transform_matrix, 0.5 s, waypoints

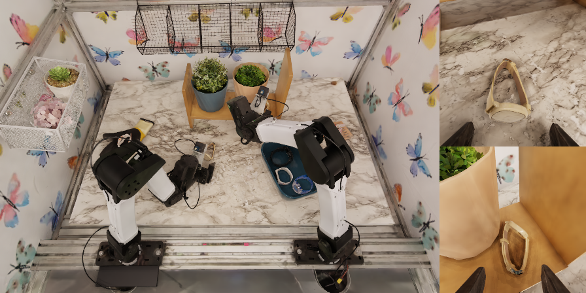R 480 -126 130, 82 -37 -44, -45 -89 -8, 51. L 321 84 21, 78 -37 -51, -43 -90 1, 71. Camera -178 9 883, 55 2 -83, 0 -100 -2
right matrix: 0.365 -0.446 0.817 0.480 -0.262 -0.891 -0.370 -0.126 0.893 -0.079 -0.442 0.130; gripper: 0.051
left matrix: 0.459 -0.428 0.779 0.321 -0.212 -0.904 -0.371 0.084 0.863 0.006 -0.506 0.021; gripper: 0.071

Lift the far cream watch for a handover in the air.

right matrix: 0.356 -0.460 0.814 0.464 -0.261 -0.885 -0.386 -0.127 0.897 -0.075 -0.435 0.143
left matrix: 0.435 -0.433 0.790 0.345 -0.201 -0.902 -0.383 0.075 0.878 0.007 -0.479 0.016; gripper: 0.072
